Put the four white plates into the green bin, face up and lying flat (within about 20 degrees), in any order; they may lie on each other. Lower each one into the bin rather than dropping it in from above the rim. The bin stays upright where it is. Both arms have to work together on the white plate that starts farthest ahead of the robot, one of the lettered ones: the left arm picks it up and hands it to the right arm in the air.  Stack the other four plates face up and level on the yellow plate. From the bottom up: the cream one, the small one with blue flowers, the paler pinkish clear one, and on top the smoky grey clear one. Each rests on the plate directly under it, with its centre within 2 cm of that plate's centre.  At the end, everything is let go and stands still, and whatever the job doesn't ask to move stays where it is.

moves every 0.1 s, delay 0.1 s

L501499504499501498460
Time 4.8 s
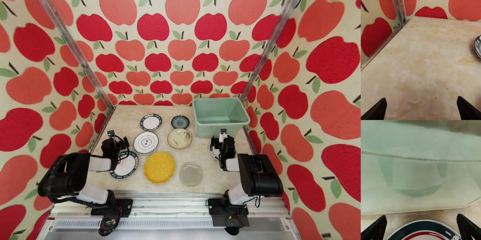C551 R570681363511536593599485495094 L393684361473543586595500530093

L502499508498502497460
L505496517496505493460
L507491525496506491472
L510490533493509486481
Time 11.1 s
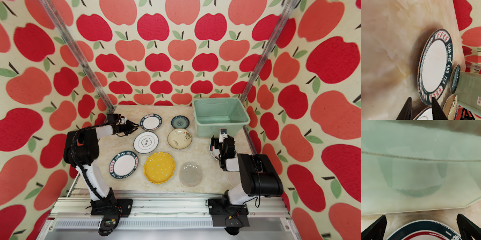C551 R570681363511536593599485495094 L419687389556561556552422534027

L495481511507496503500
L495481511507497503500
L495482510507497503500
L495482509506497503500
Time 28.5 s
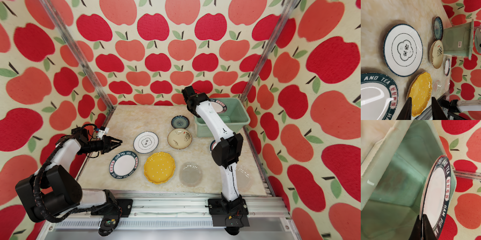C551 R544639387549569553552428545004 L411658336568556547556419516026

R540521499490514501497 L478518456494488503500
R538525499490513502497 L481518455494488503500
R533530500491512503497 L482520454494487503500
R528531502492512504497 L483522454493487503500
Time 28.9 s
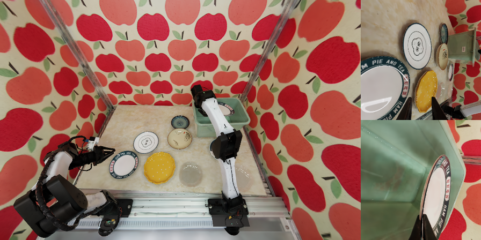C551 R556647391554573541562432540004 L404662324559556558555419522026

R520536501494510505497 L486524454493486502500
R514539499495509505497 L488526454492487502500
R508540496496507505497 L489531455491487501500
R504538497498506505497 L489534457491487501500
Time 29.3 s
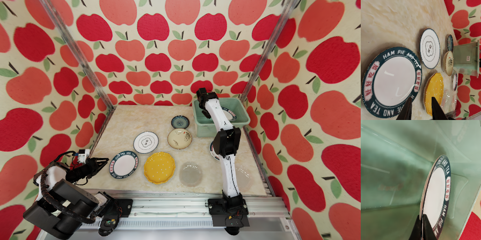C551 R562661392554578531570437535004 L396668311544556570552421531026

R502535498501505504497 L490536464491490499500
R501531498503504504497 L492536471491493498500
R501515497503502502497 L498527480492498497500
R501505499505501502497 L499524485492500497500
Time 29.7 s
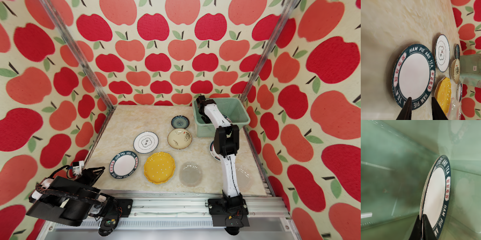C551 R562676392553580528573440534004 L392676305537556574548420537026

R501497500507501501497 L499521488492500498500
R502498497506501501497 L499522488492499496500
R503497495505501501497 L502520489491499495500
R503493496505500501497 L503517489491500495500
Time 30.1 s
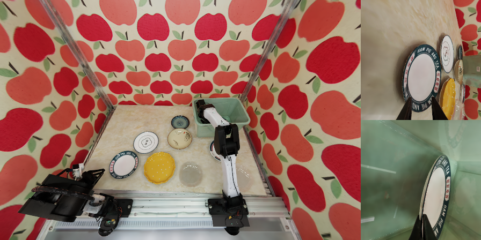C551 R562682392552579530574440531004 L390679305536556575550421536026

R503489497505500500497 L504514490491500495500
R502489496504500500497 L505513490491500494500
R502491495 L506513490491500494500
R501493493 L507512490491499493500
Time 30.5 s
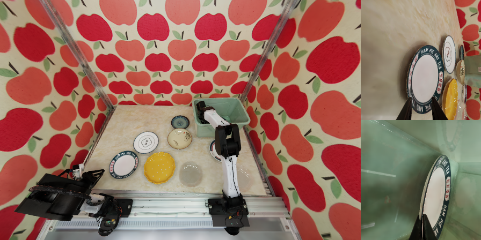C551 R563683393553578535574438527004 L389680305535556575551421535026

R501495492501500500497 L507511490491499493500
R501496492 L507510489491499493500
R500495491 L507509490491499493500
R500495491 L508509490491500493500
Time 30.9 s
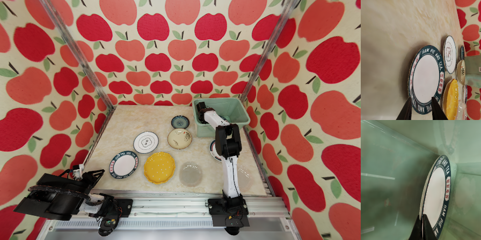C551 R563684394553576537574437524004 L389681304535557575550421536026

R500494490497499501497 L508508491492500494500
R499494490497499501497 L507505493493500494500
R499494490497499501497 L505503495495499496500
R499494490497499501497 L504501497497500497500
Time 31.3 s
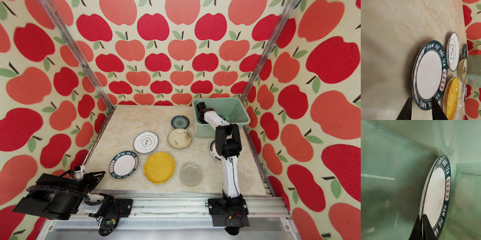C551 R563684394553576537574437524004 L391683303537560571547422541026

R499494490497499501497 L502500499
R500495492497499500497
R500496494
R501497497
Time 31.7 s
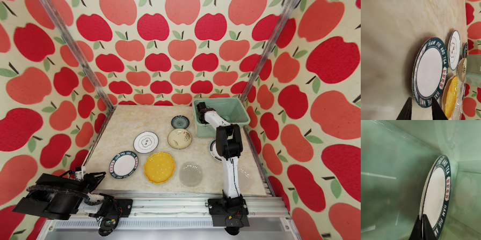C551 R563683392552578536575439526004 L391683302539560570546422542026

R501497499
R501498500
R501498501
R501498501
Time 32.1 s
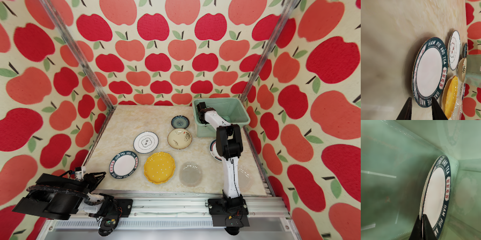C551 R563683391552578535574439527004 L391683302539560570546422542026

R501498501
R501498501
R501498501
R501498501
R501498501
R500498501
R500498501501500499536
R501498501501500500536
R499499502500499502524
R495502502500498504500
R492499504500496506500
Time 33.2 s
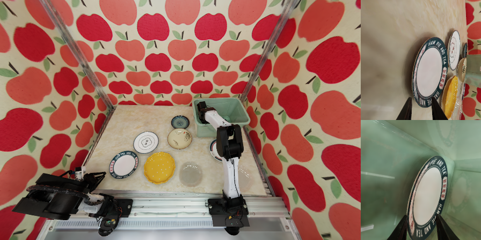C551 R563681391553577536573437526039 L391683302539560570546422542026

R490494506501494509500
R490485509502492510500
R491477512504490510500
R491470513505488509500
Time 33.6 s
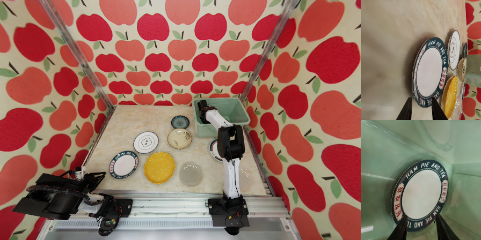C551 R562675393547578542574440529039 L391683302539560570546422542026

R489465515507487508500
R485461514508486506487
R482459514508485505487
R484472512506488505493
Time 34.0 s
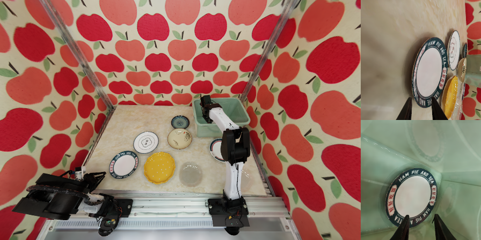C551 R561664395542576551572439532027 L391683302539560570546422542026

R486486511504491505500
R488499509501494505500
R489505508500495505500
R490505508500496505500
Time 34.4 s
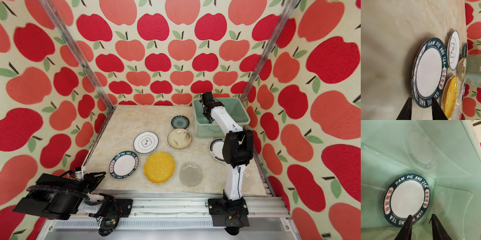C551 R561659396539574555571438534027 L391683302538560570546422542026

R490505508500496505500
R491504508501497505500
R494505506500498503500
R496508504
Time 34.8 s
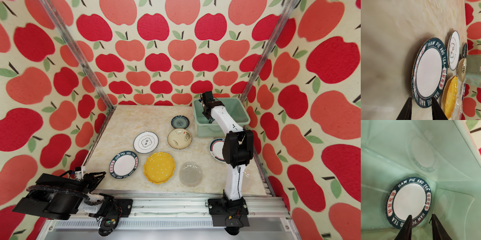C551 R558658397534575557572440535027 L391683302538560570546422542026

R499508502
R500509502
R500508501
R501504500
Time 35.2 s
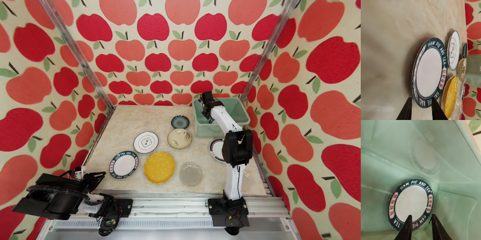C551 R558660398533576556572441536027 L391683302538560570546422542026

hold
R501498500
R501498500
R501498500
hold
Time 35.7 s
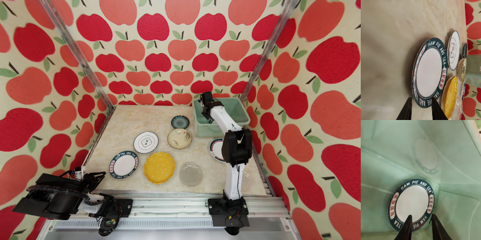C551 R558660398533576556572441536027 L391683302538560570546422542026

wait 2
L502507502
L505514505
L508519507
L511522507
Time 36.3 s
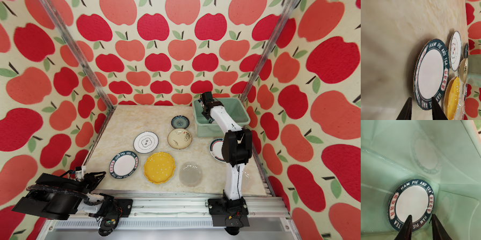C551 R558660398533576556572441536027 L392686303539560570548422541026

L509519507499498498500
L507516508500497499500
L507513508500497499500
L507511508500497499500
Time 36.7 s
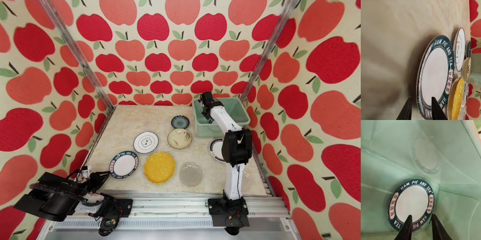C551 R558660398534576556572441536027 L395691306540560570547422541026

L506507508
L505505507
L504503506
L504503504500497499500
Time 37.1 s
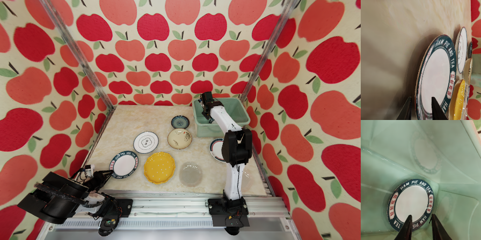C551 R558660398534576556572441536027 L396692308539560570547422541026

L504502503
L504502501
L504502500500498499474
L503502500500499499474
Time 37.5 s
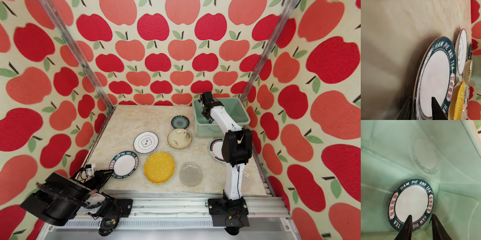C551 R558660398534576556572441536027 L397692309538559571546421541007

L504502500500499499491
L503505498
L503505497
L501505497
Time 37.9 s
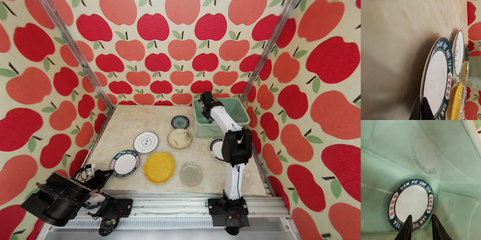C551 R558660398534576556572441536027 L397691309538558572545420540005

L500497497
L499490496
L497484494496501501496
L495479493496501501496
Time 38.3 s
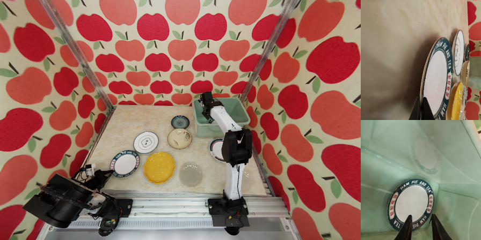C551 R558660398534576556572441536027 L398690308537560571547422542005

L496474494
L499471496
L502476498501500496496
L504483500502500495496
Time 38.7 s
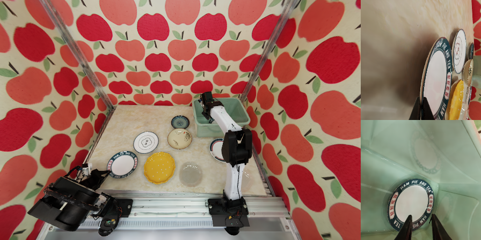C551 R558660398534576556572441536027 L396685307536564568550425544005

L503488501502499495496
L501489502502499497496
L500489502503499498496
L499489503503499498496
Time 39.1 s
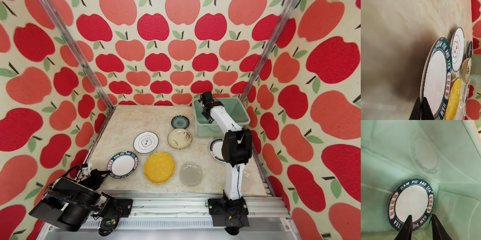C551 R558660398534576556572441536027 L397685306537564567548425545005

L499490503503499498496
L499492503503499499496
L500494503503499499496
L500496503503500499496
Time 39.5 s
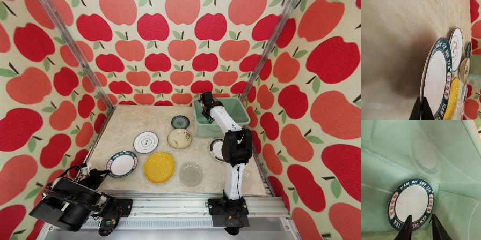C551 R558660398534576556572441536027 L396683306538563568547424545004

L500497503
L499498502
hold
hold
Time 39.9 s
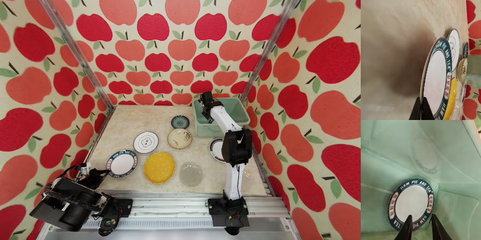C551 R558660398534576556572441536027 L396682307538562569547423543004

hold
hold
hold
hold
R498496499501500500510 L499497502500501500496
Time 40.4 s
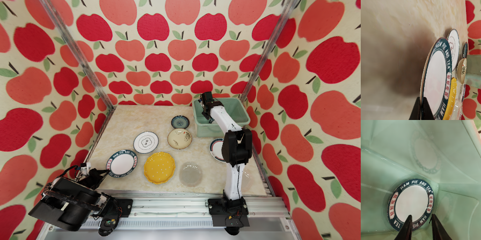C551 R558660398534576556572441536027 L396682307538561569547423543004

R495492499501499500510 L498493504500502500496
R490485497502498499505 L500486510500506499496
R487478496502497498500 L504482515500509498496
R481469490503496498500 L511481520499511496496
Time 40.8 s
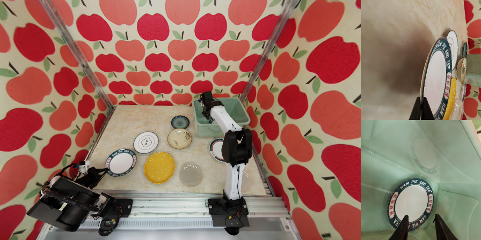C551 R557659397534576556572441537036 L395679309541562567551423539004

R475461485504494497500 L516482522499511495496
R473458478504494497500 L520484524499511494496
R474456475504494497500 L521486525498511494496
R475460473504495497500 L521488525499510495496
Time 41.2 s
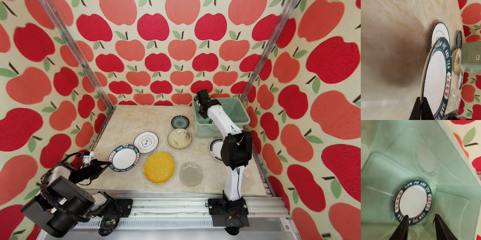C551 R547648392532573561567437540036 L402673318555560558554421530004

R476465471503495496500 L520489527499509497496
R475472468502495496500 L520490527500508498496
R474477466502495496500 L520490528501508498496
R474484465501495496500 L520490529502508498496
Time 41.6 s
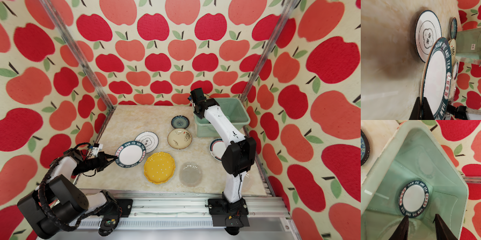C551 R539639385529570565562434543036 L410670324563559550555420525004

R475489464500496496500 L520490530502508498496
R475494465500496497500 L521489530502508499496
R475497464500497497500 L521489530503507499496
R475499464501497497500 L522489529504507499496
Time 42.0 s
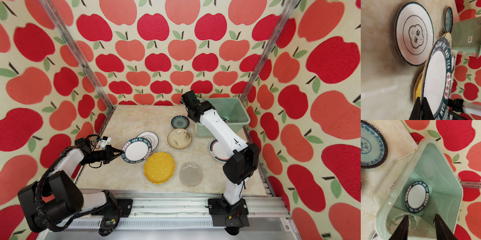C551 R527635374526568568555431548036 L419667332571558540556419518004

R474499464501497497500 L523490529504507499496
R475501465501497497500 L524490530504506500496
R476502465502497497500 L525489530504506500496
R477504465502497497500 L525489530505506500496
